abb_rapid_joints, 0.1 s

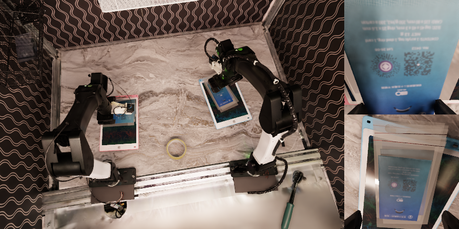R joints 16 113 90 -64 0 -11, 370 -206 78, 4 1 -100, 43 -90 1, 92. L joints -1 92 59 -57 -1 89, 269 304 62, -1 3 -100, -100 1 1, 75. Camera -25 36 918, 31 -1 -95, -7 -100 -2
T_ROB_R: MoveAbsJ [15.6,112.9,89.7,-63.9,0.1,-10.5], vmax, fine, tool0;
T_ROB_R: g_MoveTo 91.5;
T_ROB_L: MoveAbsJ [-1.0,91.9,59.1,-56.9,-1.0,89.5], vmax, fine, tool0;
T_ROB_L: g_MoveTo 74.8;

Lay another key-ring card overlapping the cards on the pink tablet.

T_ROB_R: MoveAbsJ [15.6,112.9,88.9,-66.2,0.0,-10.5], vmax, fine, tool0;
T_ROB_R: g_MoveTo 92.1;
T_ROB_L: g_MoveTo 61.8;
